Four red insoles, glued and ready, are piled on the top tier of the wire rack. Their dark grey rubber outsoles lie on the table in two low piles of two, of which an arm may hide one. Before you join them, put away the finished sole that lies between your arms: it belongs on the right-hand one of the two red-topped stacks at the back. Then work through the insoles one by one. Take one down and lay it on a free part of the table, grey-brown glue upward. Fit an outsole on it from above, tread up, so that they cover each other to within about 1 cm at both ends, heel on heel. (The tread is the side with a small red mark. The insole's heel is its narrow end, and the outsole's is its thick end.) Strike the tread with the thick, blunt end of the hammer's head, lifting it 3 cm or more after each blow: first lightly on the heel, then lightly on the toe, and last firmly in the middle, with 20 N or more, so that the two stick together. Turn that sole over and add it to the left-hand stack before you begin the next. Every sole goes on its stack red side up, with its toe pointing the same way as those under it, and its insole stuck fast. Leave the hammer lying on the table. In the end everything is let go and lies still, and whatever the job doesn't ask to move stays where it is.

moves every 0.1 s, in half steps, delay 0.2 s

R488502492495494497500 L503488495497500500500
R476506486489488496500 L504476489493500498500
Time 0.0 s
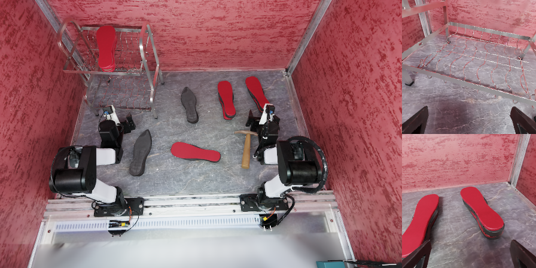C562 R577710391507520598599506491095 L411715389488533593598491516095

R450510469477476488500 L510444478486498499500
R427516454466464484500 L512412471483498498500
R406522441458452478500 L518386469483498498500
R395532431451446473500 L518388462477496498500
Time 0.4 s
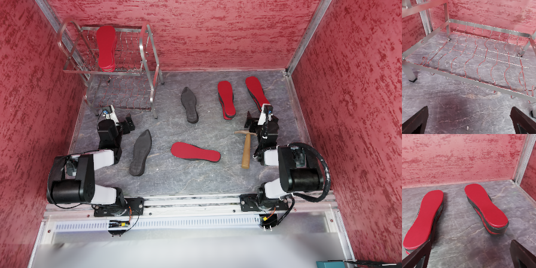C562 R573710388502525597600504497095 L412710387488537592598491517095

R388534429449440470500 L517404455470496499500
R388528429449438467500 L517414452466496500500
R390524425449436467500 L515412449464494501500
R394524420452436467500 L515406446467494501500
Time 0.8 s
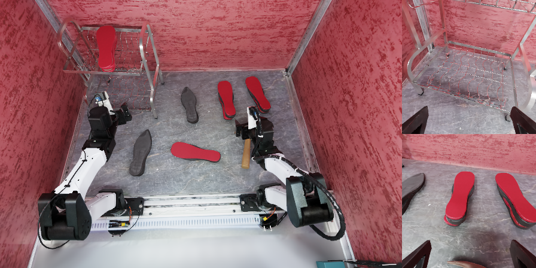C562 R557709379480542589597494524095 L415686384489538592598491516095

R397520417455436468500 L512400446471494503500
R398518416457436468500 L512398446473494505500
R399514417460434468500 L508398457473494505500
R399514417460434468500 L508402470471494506500
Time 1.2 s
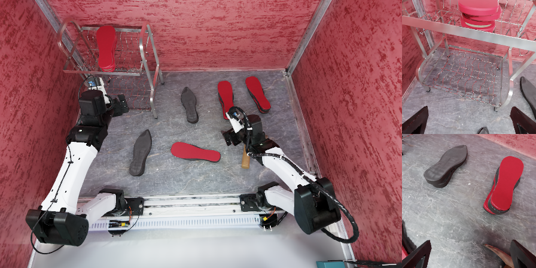C562 R538710369462562568582489556095 L419665379489546588598494516095

R404512419463434468500 L504412492474494506500
R406506422466436471500 L501416507477496506500
R420504429468442474500 L488440539481496505500
R429504434471448478500 L481460565484496506500
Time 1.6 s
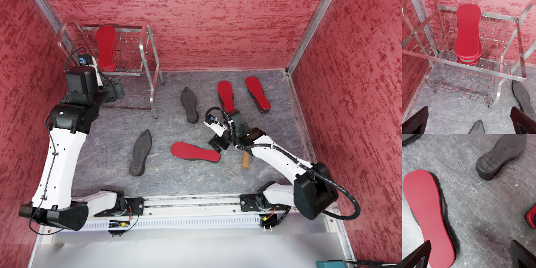C562 R520710359454579541556490582095 L422644379488552585599496517095

R444502442476456481500 L476488575485498504500
R454502448479462484500 L476502575488498505500
R468500459483472489500 L481504552491502502500
R477498470486478493500 L488494536
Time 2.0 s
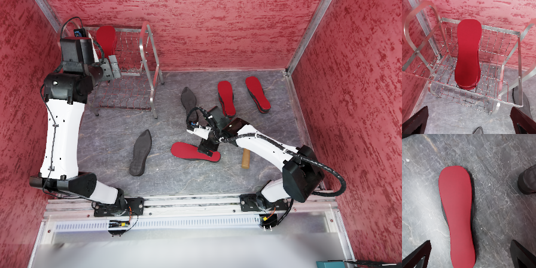C562 R508710352455587520533495594095 L420636391485556581598499519095

R489498478491486495500 L492488515
R494496484493490498500 L495488504
R496496485494494499500 L497494497
R495496488494494499500 L497494497
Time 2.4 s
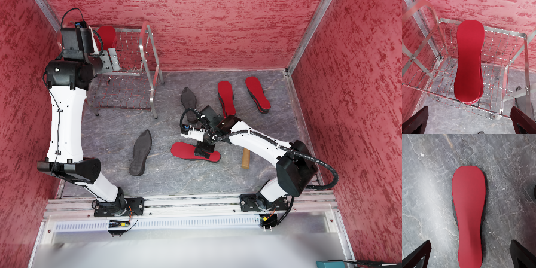C562 R505711349458590512524498597095 L418637398485559580598499519095

R495494491494496499500 L496494498
R495494491496496501500 L497492500
R495496494 L497494500
R496498493
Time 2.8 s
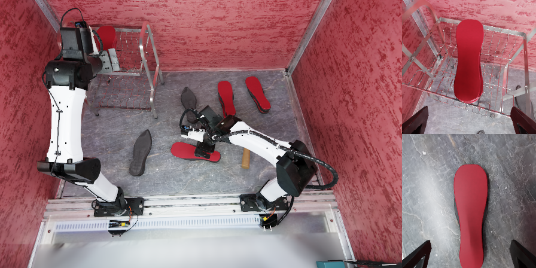C562 R504711348458590511524499597095 L418637397486559579598499518095

R499498496
hold
hold
hold
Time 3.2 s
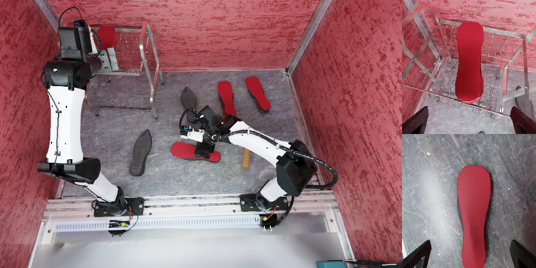C562 R504710347457590509522500598095 L418636397485558580598500518095

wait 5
R507516505
R514530507501498502500
R525560508
R538584505501498502500
R532586504
R518574506
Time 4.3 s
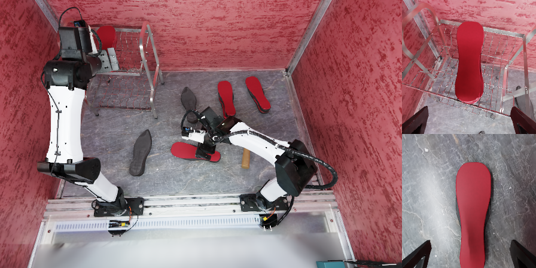C562 R506715347457590509521501598095 L418636397485558580598500518095

R498558510505498506500
R492556509504500505500
R491554508
R493552504
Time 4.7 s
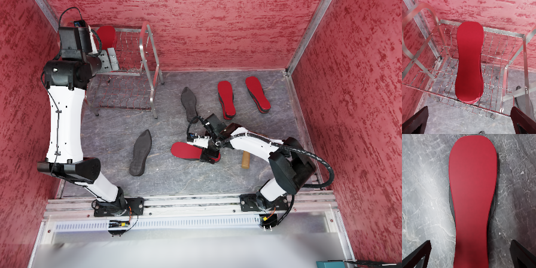C562 R509726348457590509521500598095 L418636397485558580598500518095

R497546500
R502544496499502498500
R503532495
R503522495
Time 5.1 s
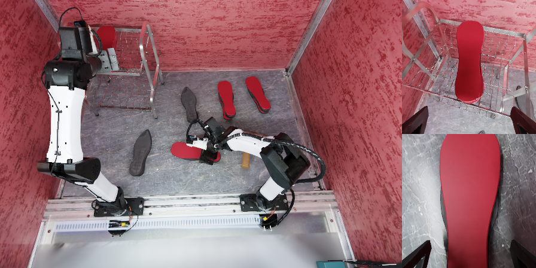C562 R508733349457590509520500598095 L418636397485559580598500518095

R505516493
R506514492
R508514491
R508516491
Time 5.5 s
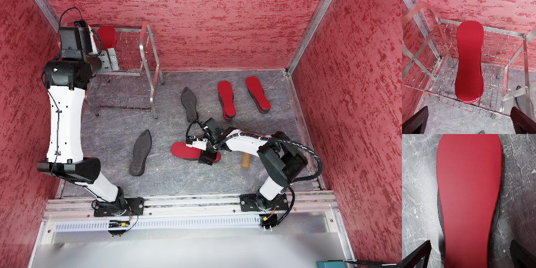C562 R508734349457590509520500598095 L418636397485559580598500518095

R509514492
R506510495
R504504499
hold
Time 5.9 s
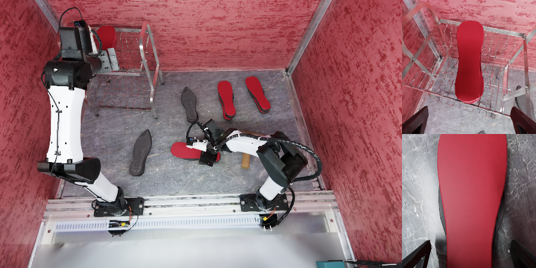C562 R508736348457590509521500598095 L418636397485559580598500518095

hold
hold
R501502502500500500460
R501500502500500500460
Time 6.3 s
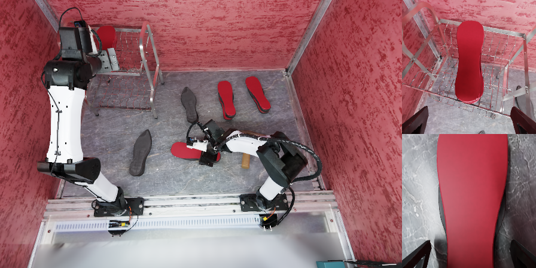C562 R509736348457590509521501598095 L418636397485559580598500518095

R501500502500500500460
R502500499500500500465
R502500499500500500466
R502500499500500500466
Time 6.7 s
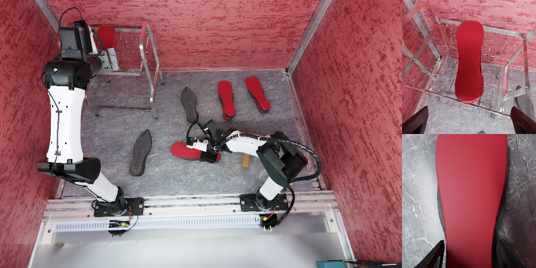C562 R509736348457590509521500598063 L418636397485559580598500518095

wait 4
R505480496499500498490
R508460494497500497490
R531424521497510497490
R549390553499518498490
R573386600505532503490
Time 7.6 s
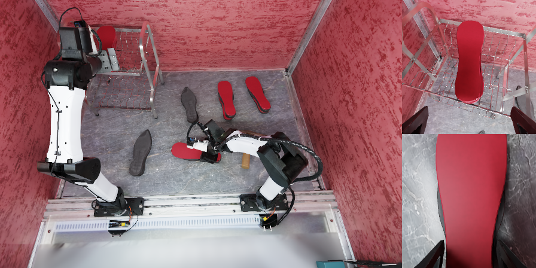C562 R510735347459591507522502598063 L418636397485559580598500518095

R593400620508540504490
R609434618503542500490
R613452614500544497490
R612460618499544496490
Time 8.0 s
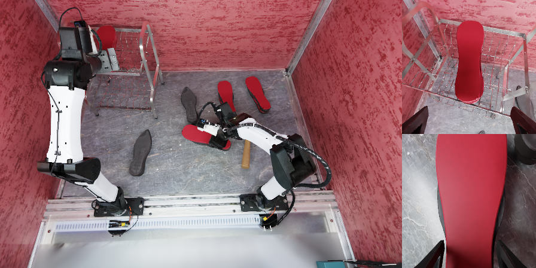C562 R523722362462591516542501591063 L418636397485559580598500518095

R611466621499544496490
R613464622497546497490
R615464622499546498490
R617462621499548498490
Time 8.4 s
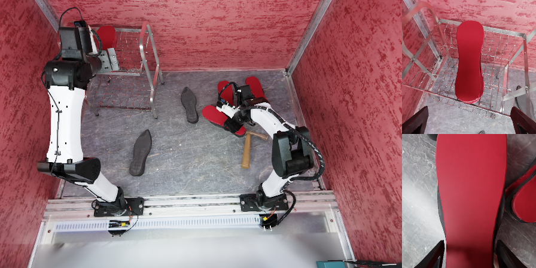C562 R543719381470592523565502576063 L418636397485559580598500518095

R617464618497550497490
R617466618497550497490
R617466618496552498490
R613466622503548497490
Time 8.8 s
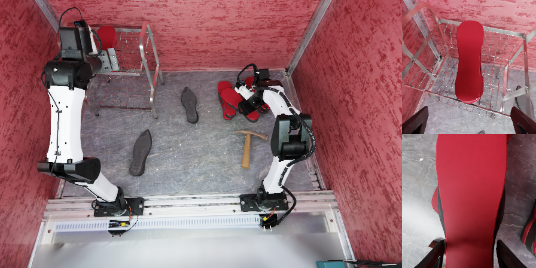C562 R563715401478593529583502556063 L418636397485559580598500518095

R607464627512544498490
R578490594510532497490
R553514563507522499490
R526532515496512501490
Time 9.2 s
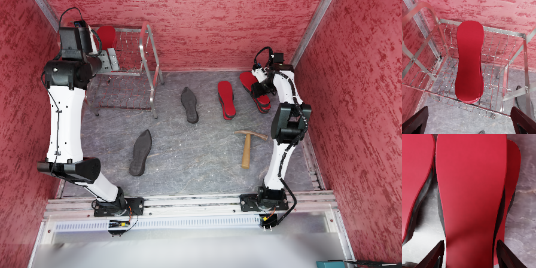C562 R580713422488593536594499535063 L418636397485559580598500518095

R510534497493506501490
R504512499
R506500501
R505488509
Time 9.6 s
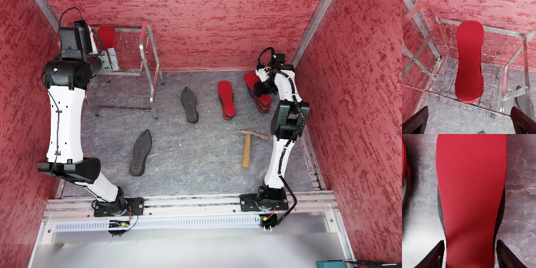C562 R584719424489594532596501529063 L418636397485559580598500518095

R506486510
R506486510
R506486510
R506486510
R505488509
R505488509
R503488510
R502488509
R501490507
R500496503
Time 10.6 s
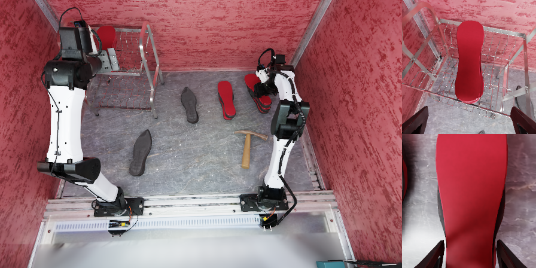C562 R585720424490594532596501528063 L418636397485559580598500518095

hold
hold
R505510509503500500490
R508520519
R508528519
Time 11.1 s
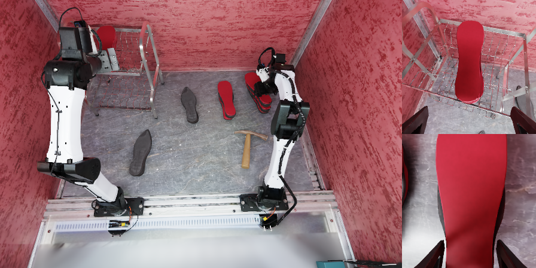C562 R585719425490594534596500528063 L418636397485559580598500518095

R507538515
R501544502
R498546491494500502490
R497540490493498501490
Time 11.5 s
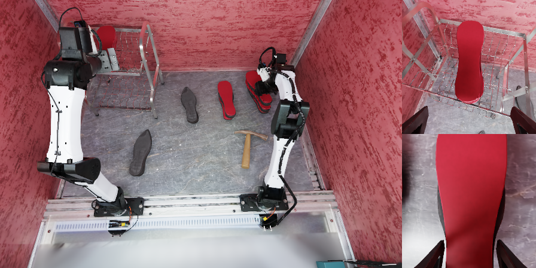C562 R586720428491593536596499527063 L418636397485559580598500518095

R497532490493498501490
R498524491
R496524493494498502490
R498524491494498502490
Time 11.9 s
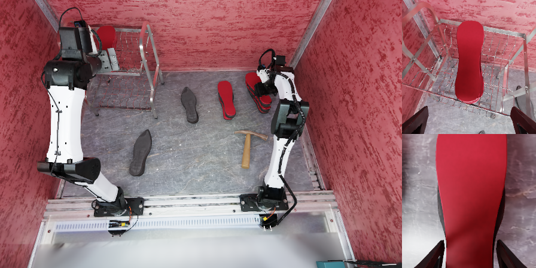C562 R586723427491593536596499527063 L418636397485559580598500518095

R498524491494498502490
R498524491494498502490
R495522491494500502490
R495516494
R496506498
R496500498
hold
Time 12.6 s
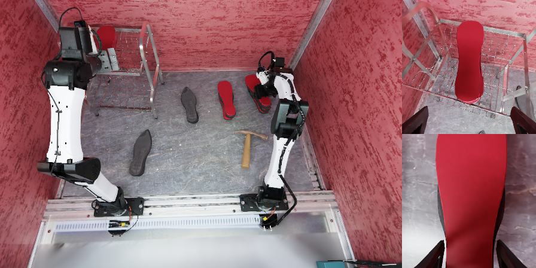C562 R586726426491594534596500527063 L418636397485559580598500518095

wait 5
R497500500500498500533 L498502510503500500500
R499500498500500500533 L495504519
R500482500499500498527 L491514536
R500464500 L490518550
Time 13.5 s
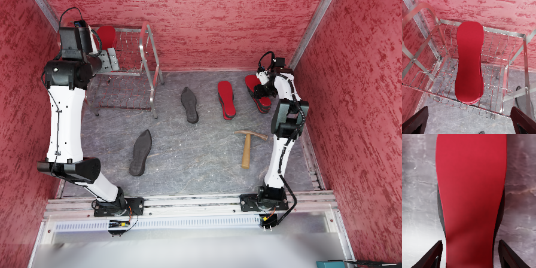C562 R586726427490594534596501527081 L418636398485558580598500518095

R496422508504504502500 L490526560503504500500
R496390517511508504500 L492528562
R452386486518524521500 L494524552504506502500
R408394452522536536500 L496520545506504501500
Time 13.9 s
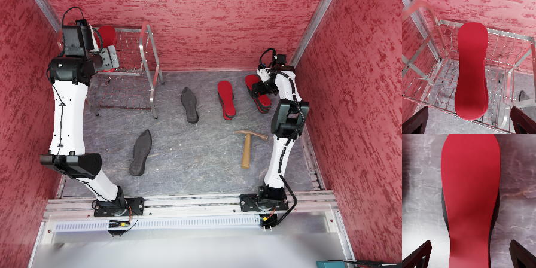C562 R586719428490593536596500527094 L415640405484558580598499520095

R366398424525542555500 L498522535504504502500
R348376442538546564500 L500526528
R349370462542548575500 L499528524
R355378467535548583500 L501528520
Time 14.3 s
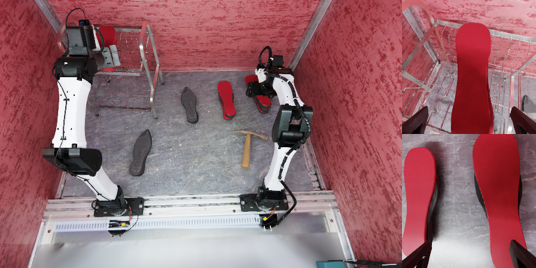C562 R572710417481589541598515512094 L414645411485558580598499519095

R355386467526542590500 L500518513503504500500
R354390463519536594500 L501510510503504500500
R352386457511528598500 L501498504
R352380454507522601500 L503490500
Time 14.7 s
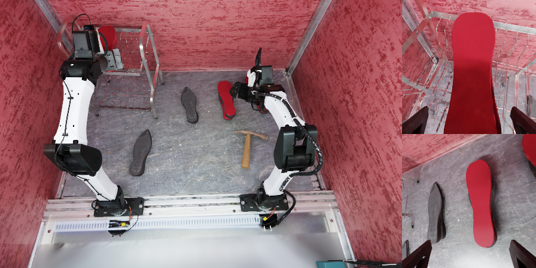C562 R548698406460572557587550497094 L414651414485559579598500519095

R354376453498514603500 L504490499
R354376450492508603500 L503492497
R361380449484500597500 L503492497
R367384447480494592500 L503492497
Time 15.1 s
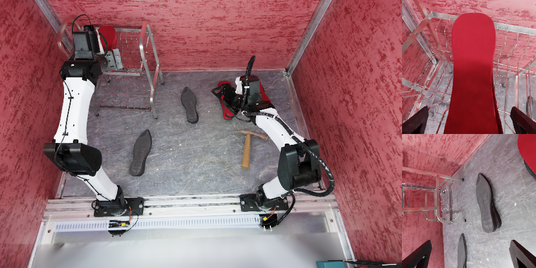C562 R523688395437551559555583488094 L413652415485558580598500519095

R389394455482492578500 L502494496
R408402462483490567500 L502494496
R437418475488494551500 L502494496
R456436485491496539500 L499492496
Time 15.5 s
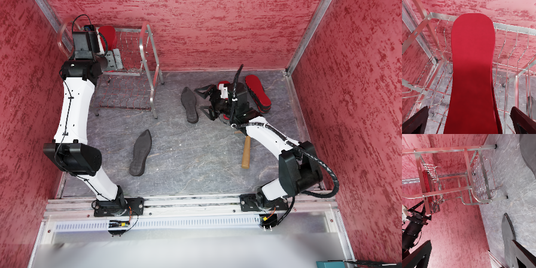C562 R502678385418530550520595476094 L414652415485558580598500518095

R478460495496500524500 L499490496
R490472503499502514500 L499490496
R496480508502502509500 L499490496
R498484507504502505500 L499492496
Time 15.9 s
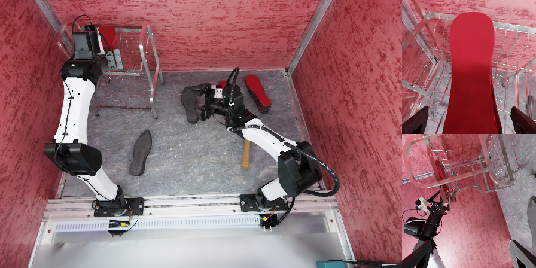C562 R495671381413518545505595470094 L414652415486558580598500517095

R498486507505502503500 L500492497
R499484508505504503500 L499496498
R499486508505504503500
R499488508
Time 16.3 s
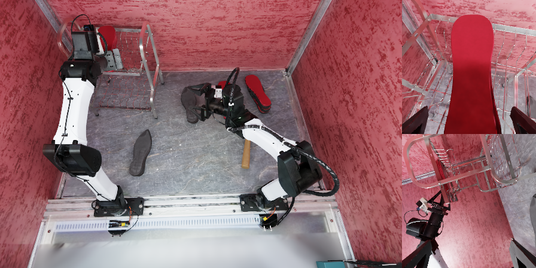C562 R494670381412517545503595469094 L414651414486558580598500517095

R499490506
R500492503
R500494503
R500494503
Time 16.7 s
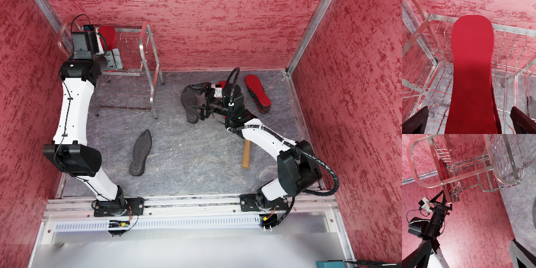C562 R494669381412516545502596471094 L414651414486558580598500518095

R501494502
R501496502
R500496500
R500496500
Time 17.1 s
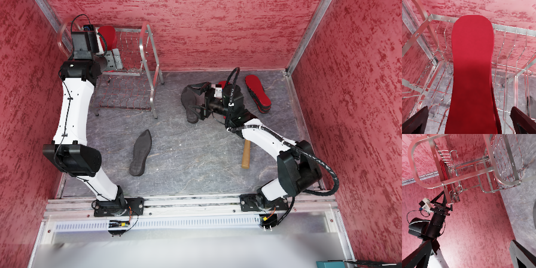C562 R494669382413515546502596471094 L414651414486558580598500518095

R500496500
R500496500
R500496500
R500496500
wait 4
L501500502500500500460
L501500502500500500460
L501502502499500498460
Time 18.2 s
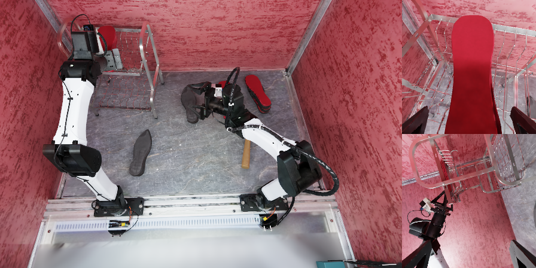C562 R494669382413515546502596471094 L414650414486557581598500518086

L500504500497500500477
L500506500497498500484
L501506502497500500485
L500508503498500501486
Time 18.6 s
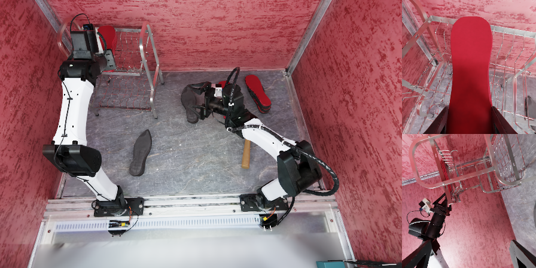C562 R494669382413515546502596471094 L414650414486557581599500517049

L500506503500500500486
L501506504
L500506503
L500506503
L500506503
L500506503
L500506503
